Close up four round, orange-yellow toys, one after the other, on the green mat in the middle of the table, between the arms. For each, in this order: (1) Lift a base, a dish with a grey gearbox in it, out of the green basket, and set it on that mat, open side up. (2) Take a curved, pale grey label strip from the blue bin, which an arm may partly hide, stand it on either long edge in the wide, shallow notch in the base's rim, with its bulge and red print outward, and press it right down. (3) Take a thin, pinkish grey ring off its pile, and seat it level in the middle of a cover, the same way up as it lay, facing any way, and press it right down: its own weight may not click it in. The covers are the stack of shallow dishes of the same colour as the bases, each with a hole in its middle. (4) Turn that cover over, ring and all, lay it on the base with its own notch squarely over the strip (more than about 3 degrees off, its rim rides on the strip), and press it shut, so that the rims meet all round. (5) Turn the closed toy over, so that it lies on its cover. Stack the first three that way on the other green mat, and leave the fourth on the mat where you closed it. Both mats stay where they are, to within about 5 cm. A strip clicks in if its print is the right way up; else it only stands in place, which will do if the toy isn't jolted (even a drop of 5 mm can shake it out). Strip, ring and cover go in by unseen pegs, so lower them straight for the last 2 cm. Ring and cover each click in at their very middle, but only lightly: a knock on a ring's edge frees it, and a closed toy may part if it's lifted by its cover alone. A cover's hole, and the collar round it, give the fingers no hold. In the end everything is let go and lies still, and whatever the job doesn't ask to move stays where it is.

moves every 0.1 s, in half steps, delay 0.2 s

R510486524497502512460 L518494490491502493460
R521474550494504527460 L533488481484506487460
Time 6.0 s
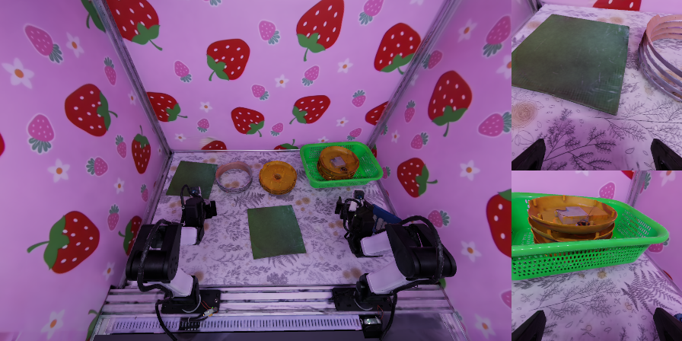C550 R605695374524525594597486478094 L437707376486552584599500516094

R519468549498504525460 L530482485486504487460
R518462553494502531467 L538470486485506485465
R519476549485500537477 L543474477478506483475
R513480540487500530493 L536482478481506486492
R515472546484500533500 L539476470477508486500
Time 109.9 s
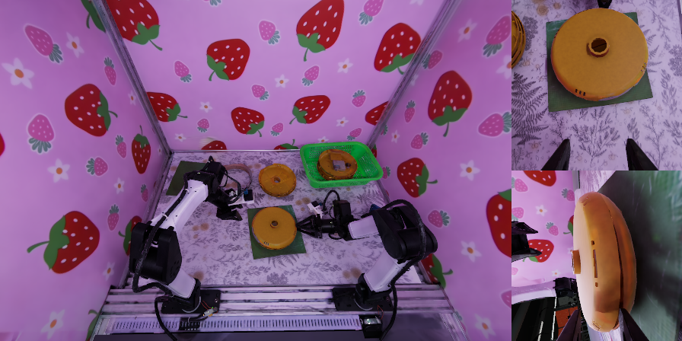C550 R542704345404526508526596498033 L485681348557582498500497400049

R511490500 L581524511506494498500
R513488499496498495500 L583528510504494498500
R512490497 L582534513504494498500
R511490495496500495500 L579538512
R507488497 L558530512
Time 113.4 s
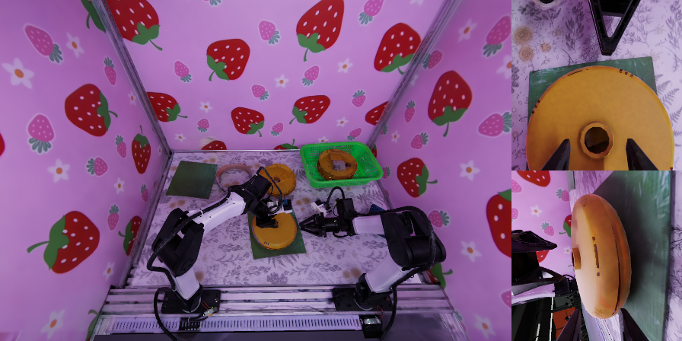C550 R546702345405531507531595497033 L520694347558582502503500400049

hold
hold
hold
hold
hold
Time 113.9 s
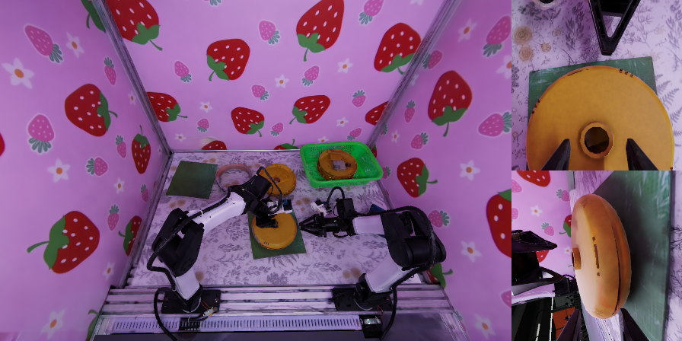C550 R546702345405531507531595497033 L520694347558582502503500400049

hold
hold
hold
hold
hold
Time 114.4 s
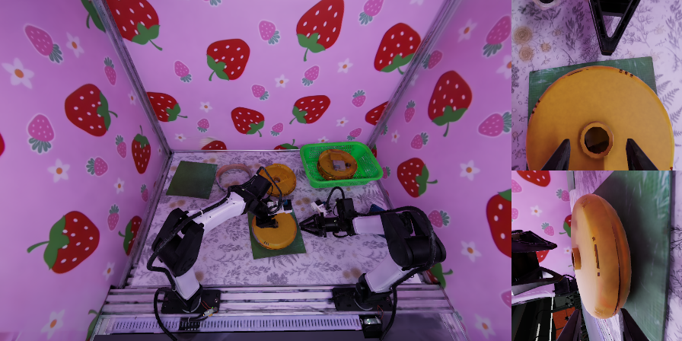C550 R546702345405531507531595497033 L520694347558582502503500400049

hold
hold
hold
hold
hold
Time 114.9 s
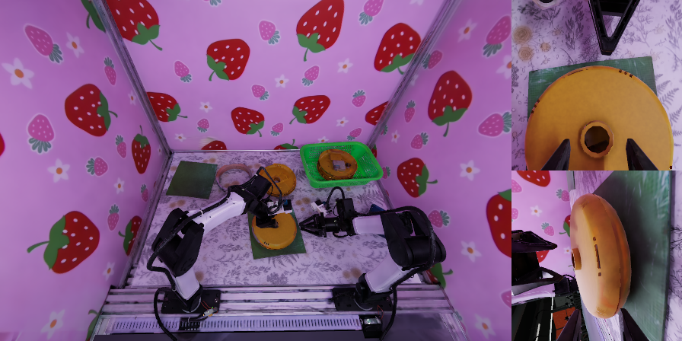C550 R546702345405531507531595496033 L520694347557582502503500400049

hold
hold
L500516500
L500528500
L498534501
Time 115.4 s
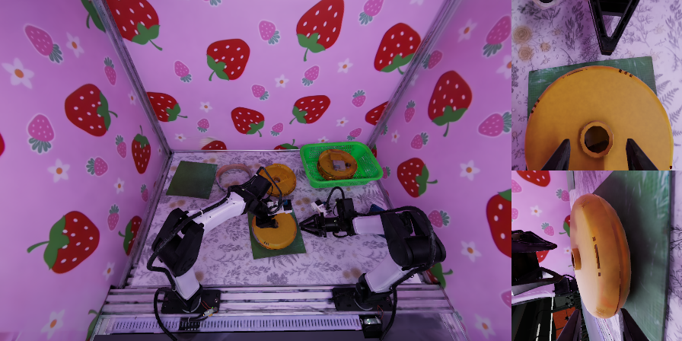C550 R546702345405531507531595496033 L520694347557582502503500400049

L497538499
L497534499
L500526500
L500524500
L500524500
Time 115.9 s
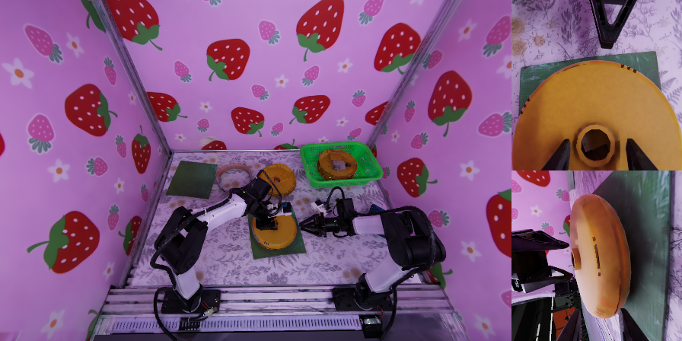C550 R546702345405531507531595496033 L520699346557582501503499400049

L498522501
L497524499
L497524499
L497522499
L497516499
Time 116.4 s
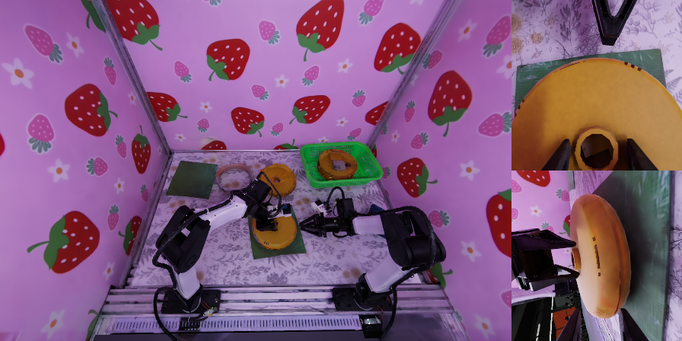C550 R546702345405531507531595496033 L520702347557582502503500400049

L497514499
L497514497
L497512497
L494512496
L497510497
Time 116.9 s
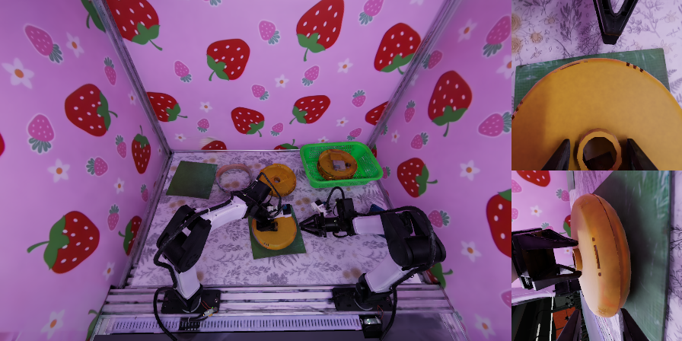C550 R546702345405531507531595496033 L521703347558582502503500400049

L497506499
L495506498
L495506498
L495506498
L494506496
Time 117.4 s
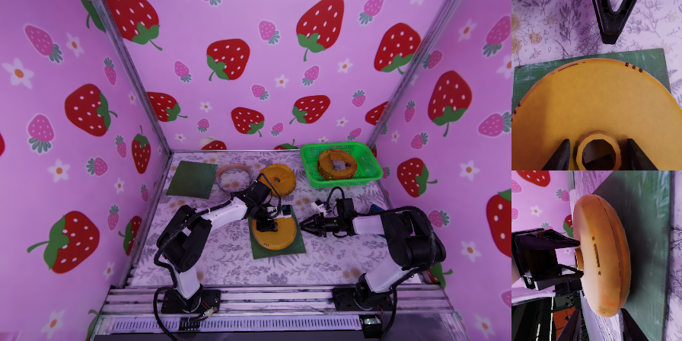C550 R546702345405531507531595496033 L521703347559581502503501400049

L494506496
L494506496
L494506496
L494506496
L494506496
L494486496
L494466496
L494448496
L495428498
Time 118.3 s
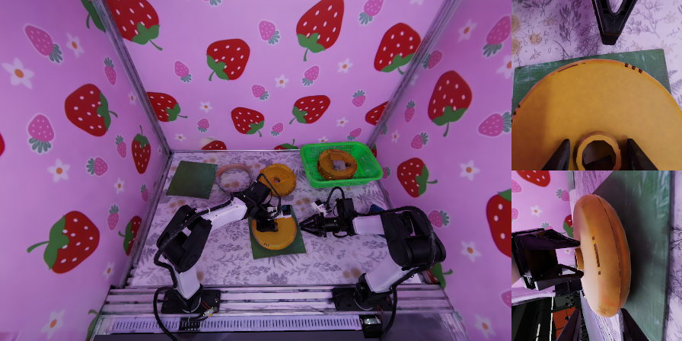C550 R546702345405531507531595496033 L521703347559581502502501400049

L501430502
L507434506506500493500
L509444507507502491500
L510450509507502491500
L514450512507502491500
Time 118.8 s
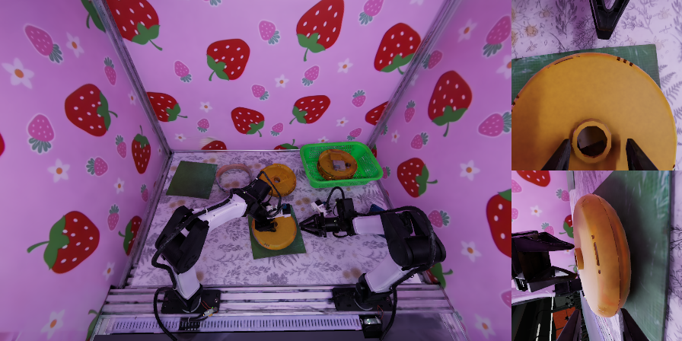C550 R546702345405531507531595496033 L519700345554584499503497400049

L516450513509502490500
L516454511509502490500
L509468505505502491500
L504484500
hold
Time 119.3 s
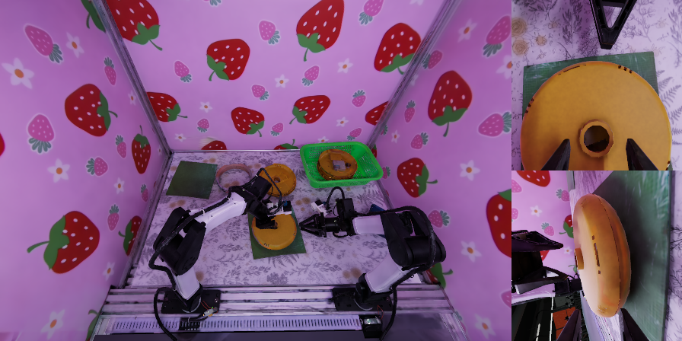C550 R546702345405531507531595496033 L520695346556583501503500400049

L503502497
hold
hold
hold
hold
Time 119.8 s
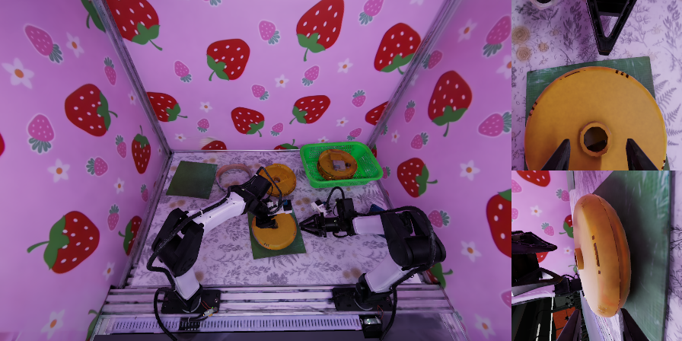C550 R546702345405531507531595496033 L520694346558582501502499400049

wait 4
R510490498 L485500504491490495509
R521482498 L468498507481482491509
R530472498502500495487 L451496508472474486505
R531464495503500492487 L441496504465470485500
R527458493505502481492 L443494494462470484500
R527464491504504468500 L447490488460470482500
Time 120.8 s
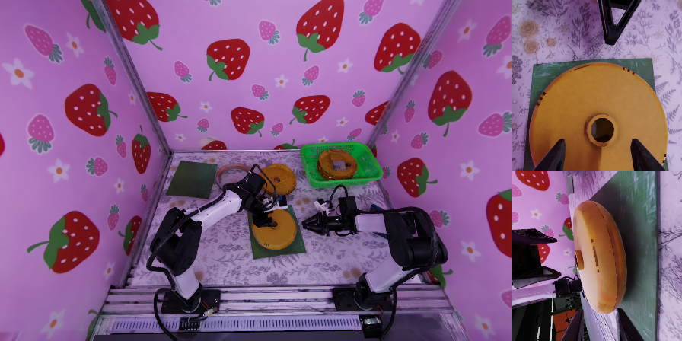C550 R549700346406532509532595496025 L516693349561579500510492401058

R527468493503506455500 L448492485459470481500
R531474495499506448500 L447494484456470480500
R534480492498508444500 L449496483456470480500
R536484487496506441500 L453498483456470478500
R538484482496506441500 L457500481456470478500
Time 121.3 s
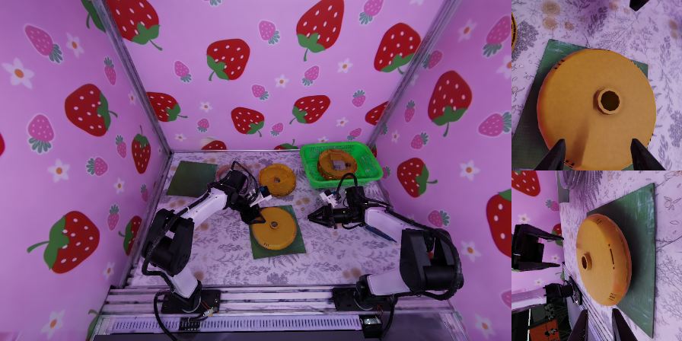C550 R554690349414548515549587501021 L505692351570571497527470408058

R543480484495504439500 L461502480455470476500
R548474486495504439500 L465504480455470476500
R552472484497504438500 L471506482457470475500
R555468481497504438500 L476510484457472475500
R559464479497504438500 L479514487457472475500
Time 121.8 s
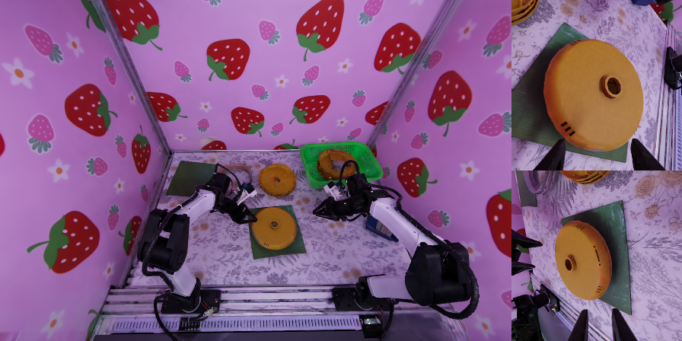C550 R559683350434573518574567501021 L497693350579561496538445426058

R559458481497502438500 L483520490455474476500
R562458482497502438500 L486528488453476477500
R550478480495502452500 L493528488462482484500
R541500478492502466500 L494532487458484483500
R529514477491502478500 L495532489455482482500
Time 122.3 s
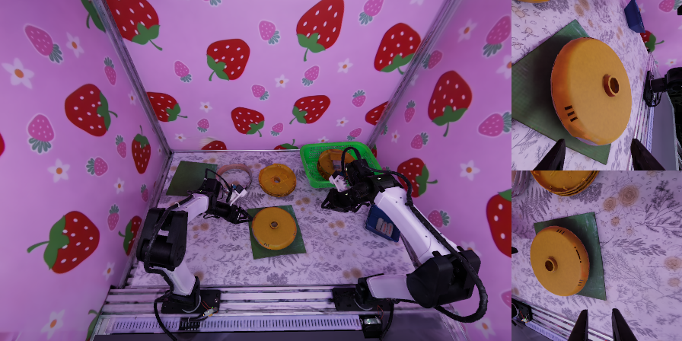C550 R565674351458588521590543502021 L493695350587550497540427445058

R521512482493500483500 L491540489448482481500
R514508487495500489500 L491544484448482481500
R511506491496500491500 L494532487458486483500
R508502492498500494500 L496526486463488485500
R505500496 L497522488466490486500
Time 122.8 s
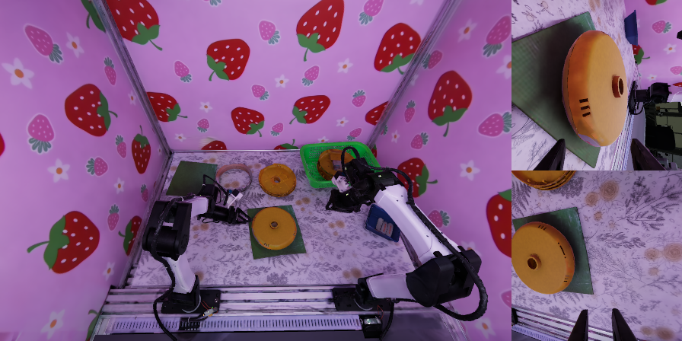C550 R569673350469593519595532500021 L492700350591541495537413468058

L496526486466490486500
L495528483464492487500
L495524483467492490500
L493518483472492490500
L494514485477494492500
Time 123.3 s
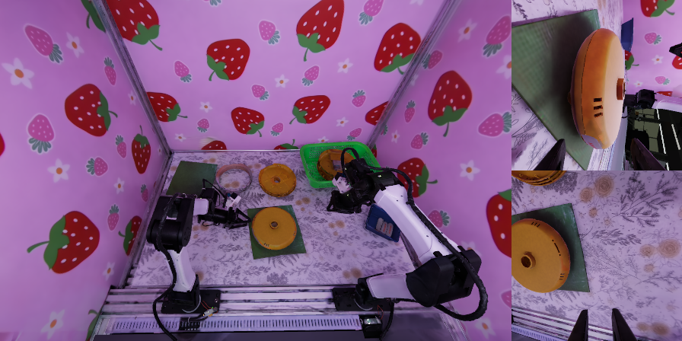C550 R570674348472594518596529500021 L492704349594533494532406486058

L493516483477494492500
L493516483480494493500
L496514485482496495500
L496512485485496496500
L496512485486498497500
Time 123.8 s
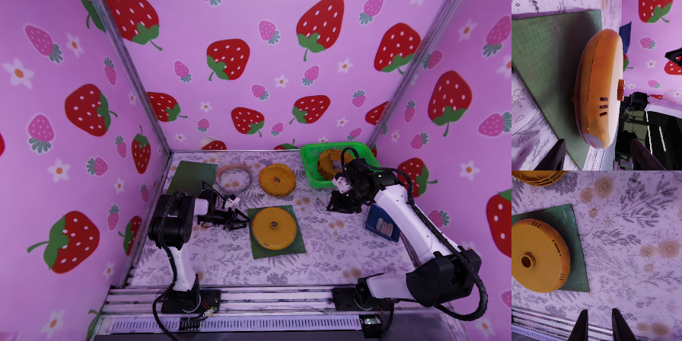C550 R570674349472594518596529500021 L491705349596529495529405493058

L496514485486498497500
L496512486487498499500
L497508488491498499500
L499502494
hold
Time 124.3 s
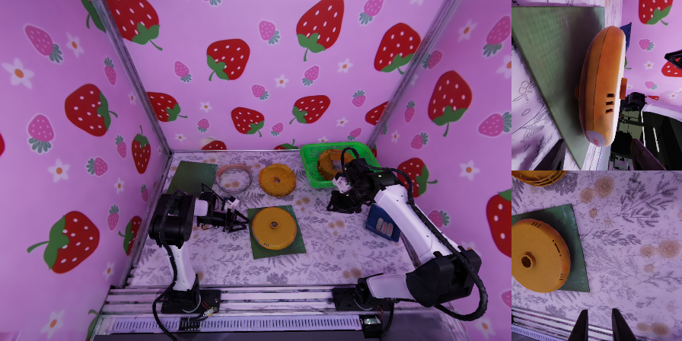C550 R570674349472594518596529500021 L491706348596528495528404497058

hold
hold
hold
L512500503
L526504504
L537506504
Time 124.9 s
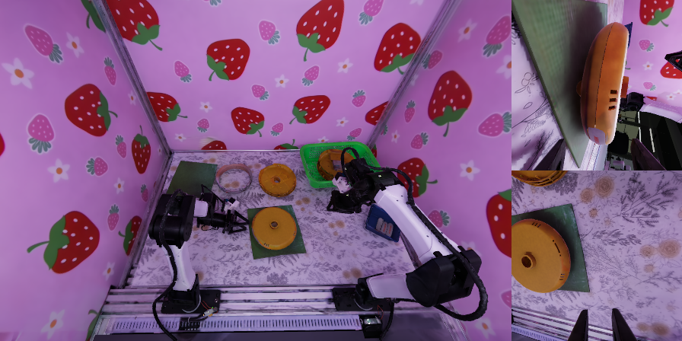C550 R570674349471594518596529500021 L491707347596527494527404500058

L544504505506502499500
L533498510509500501500
L528494514509498501500
L527494512510498502500
L526494510511500504500
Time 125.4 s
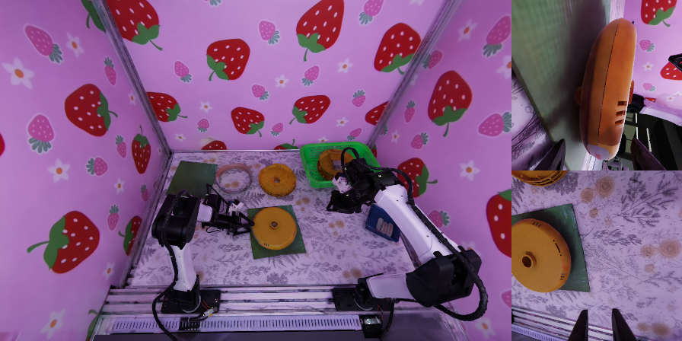C550 R570674349471594518596529500021 L496709347596526494526404502058

L525494509511500504500
L522496510511498504500
L521496508511498504500
L519494509511498504500
L517496508511500504500
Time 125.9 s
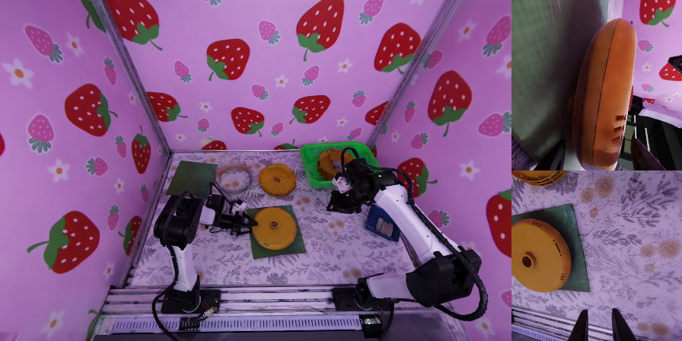C550 R570674349471594518596529500021 L499709347597525494525403503058

L514496507509498505500
L511496506509498505500
L511496504509498505500
L511496504509500507500
L509496505511500506500
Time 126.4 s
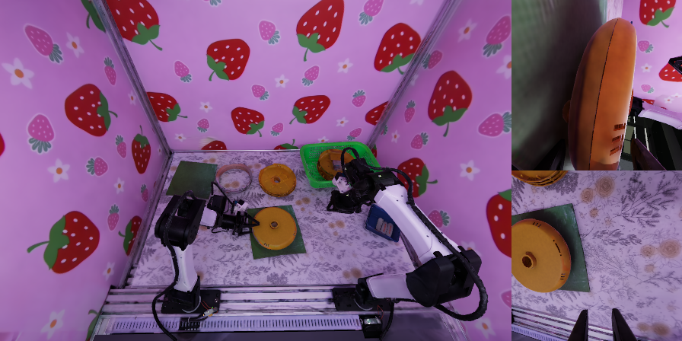C550 R570674349471594518596529500021 L501708347597525494525403503058

L509496505511500504500
L507496506509500505500
L507496506509500505500
L507496506509500505500
L502496506508500503500
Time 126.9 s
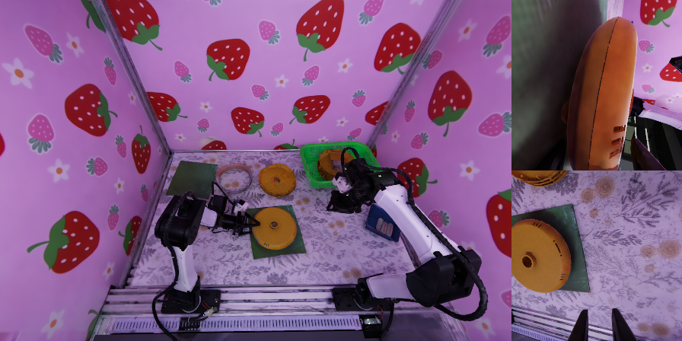C550 R570674349471594518596529500021 L502709346596526493526404503058

L501498506507498501500
L500498504
hold
hold
hold
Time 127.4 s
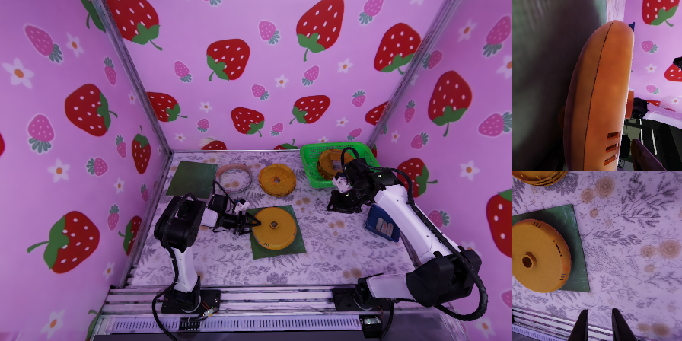C550 R570674349471594518596529500021 L502708347596528495528404499058

hold
hold
hold
hold
L499502498497500499460
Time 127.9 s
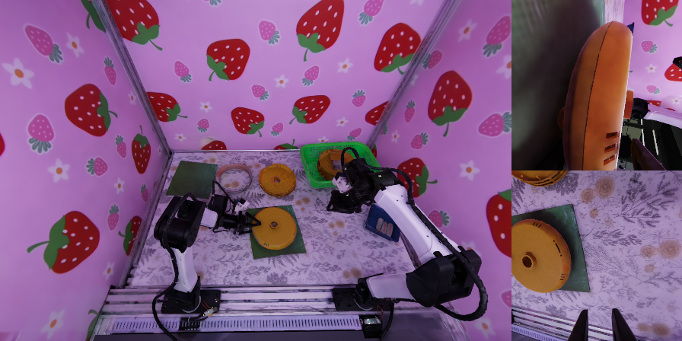C550 R570674349471594518596529500020 L502708347596528495528404498058

L499506498497500499460
L500504500499502498460
L500504500497502499460
L502504499497502499460
hold
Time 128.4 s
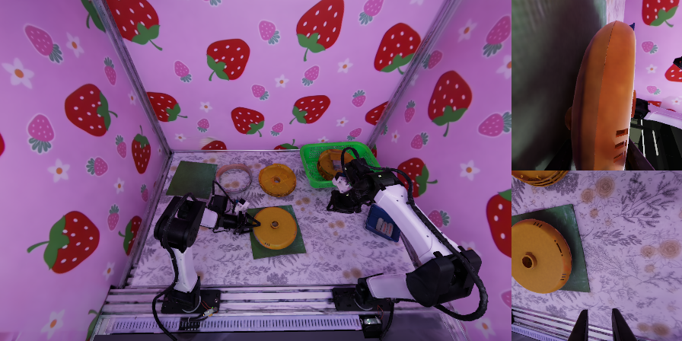C550 R570674349471594518596529500020 L502708347596528496528404498045

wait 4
L500468500499494494490
L501434502499488487490
L501400502501482482490
L503372507508480477490
L504358515512478473490
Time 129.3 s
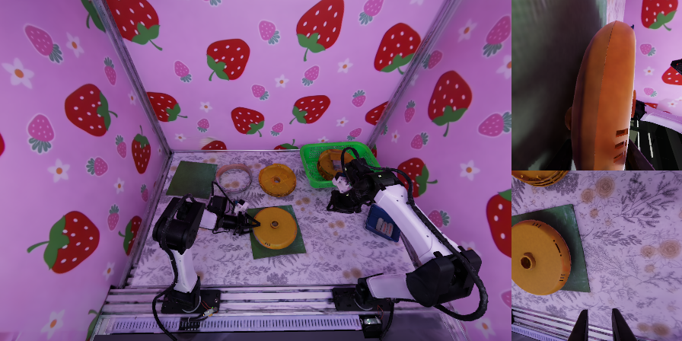C550 R570674349471594518596529500020 L502706346596527497527404504045

L503360516512476473490
L501396513529486481490
L503430512550494489490
L504458509585504500490
L502472506615508505490
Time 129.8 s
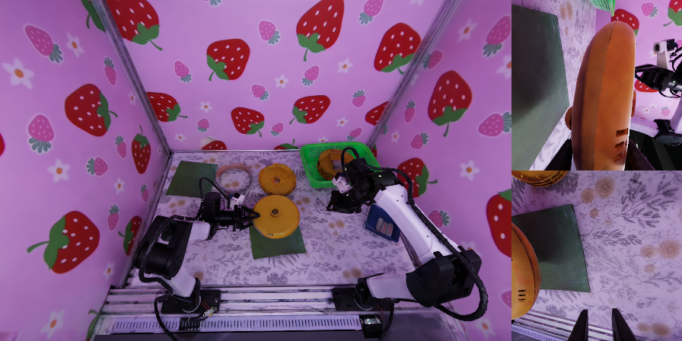C550 R570674349471594518596529500020 L502687347598516509516401502045

L502474504639512510490
L502474504653514510490
L502474504658516513490
L502474504660516512490
L502474504662516513490
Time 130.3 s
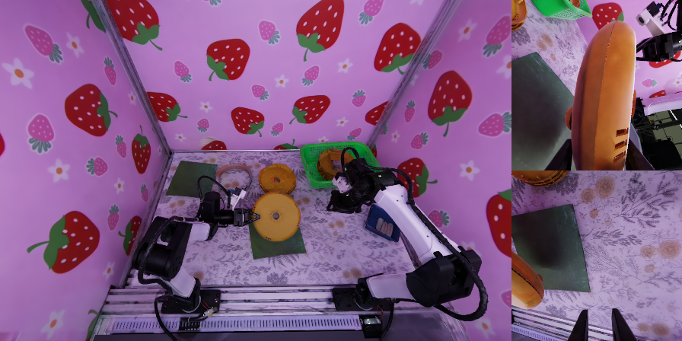C550 R570674349471594518596529500020 L502686347598514510518418446045

L502474504662516513490
L502474504662516513490
L502474504662516513490
L502476504662516513490
L502476504662518513490
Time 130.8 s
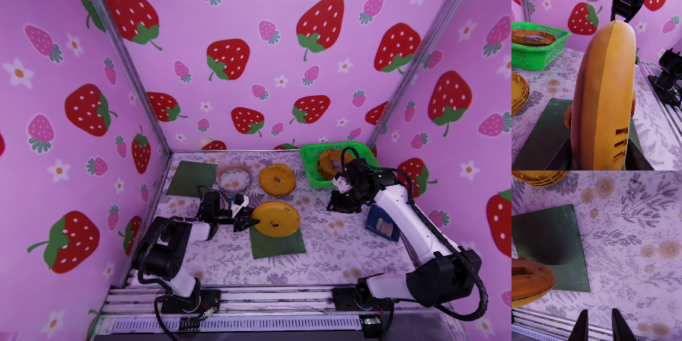C550 R570674349471594518596529500020 L502686347598514510512489401045

L502476504662518513490
L502476504660516514490
L501476502660516512490
L501476502658516513490
L501478502639514510490
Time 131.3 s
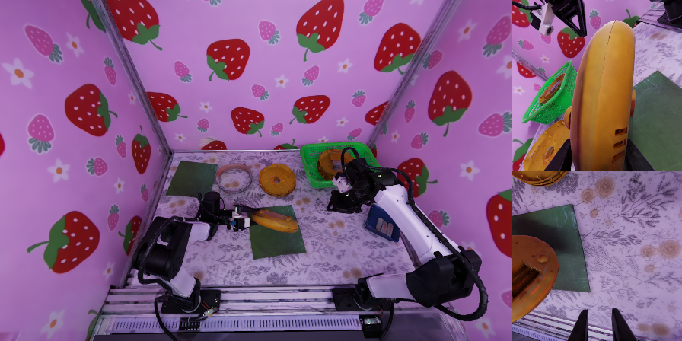C550 R570674349471594518596529500020 L502686348598514510497570428045

L501480502618512510490
L477474518585496505490
L452470536557482501490
L433464551540472496490
L422460556531466495490
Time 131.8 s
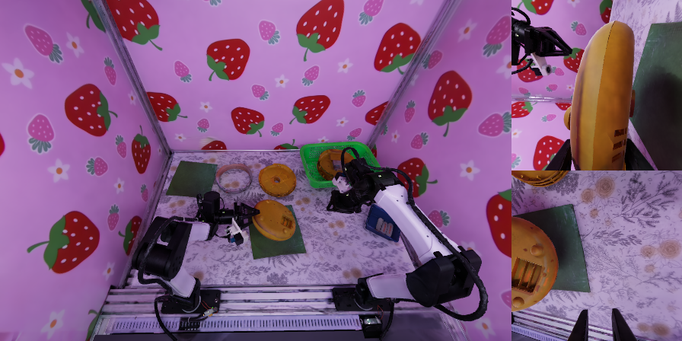C550 R570674349471594518596529500020 L501686348598514511487598487045

L423458553528466494490
L423458548524468494490
L421460549520466496490
L419462550518464497490
L418468548514464496490
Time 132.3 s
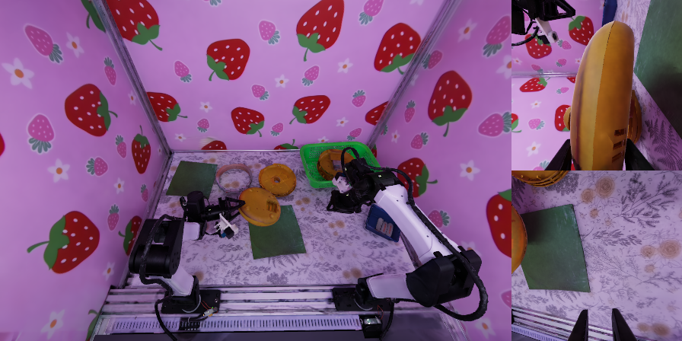C550 R570674349471594518596529500020 L486683359594510532490599496045

L418470548512462497490
L416474552509462496490
L416478552507462495490
L413478555504460494490
L412472558504460494490
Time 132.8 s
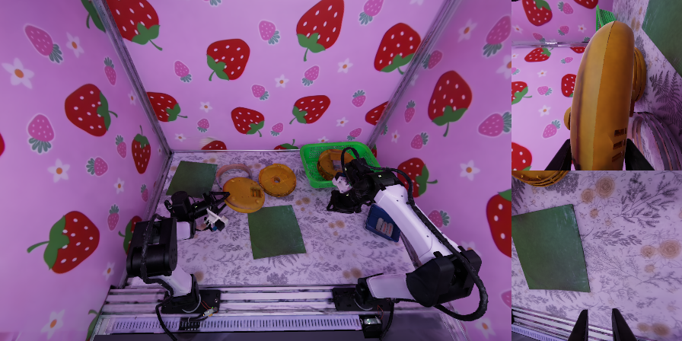C550 R570674349471594518596529500020 L471681367585508552492600497045

L411466560506460493490
L406462560508460492490
L405466556507462491490
L404464555508462488490
L403464553510462489490
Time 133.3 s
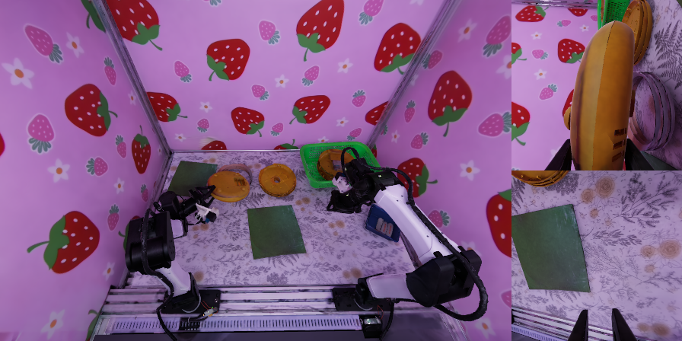C550 R570674349471594518596529500020 L456681375574508567497600492045

L403464553510462489490
L402462551513464490490
L403468553515464494490
L403474553517464495490
L406480549516466497490
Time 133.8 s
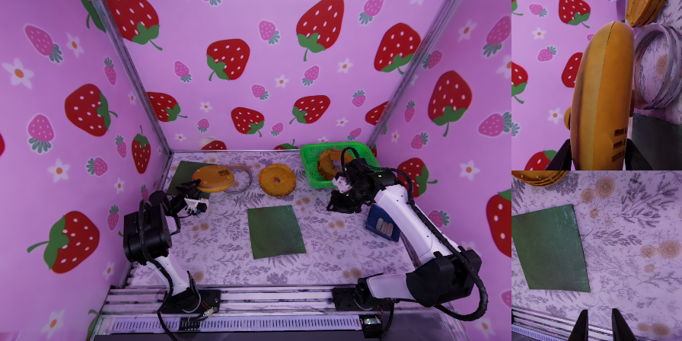C550 R570674349471594518596529500020 L440682384560505580506599489045

L408492550519466503490
L413496551518466507490
L421500549520468511490
L439488535520474511490
L447486529522478515490
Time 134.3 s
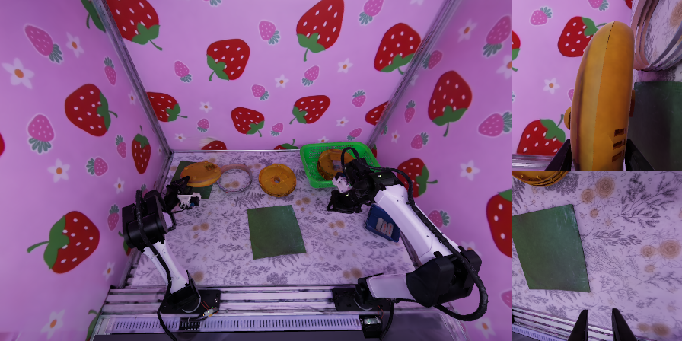C550 R570674349471594518596529500020 L424688393545504589510599490045

L455482526522480517490
L456484525521482517490
L459484522520482515490
L462480518519484514490
L464474518519484514490
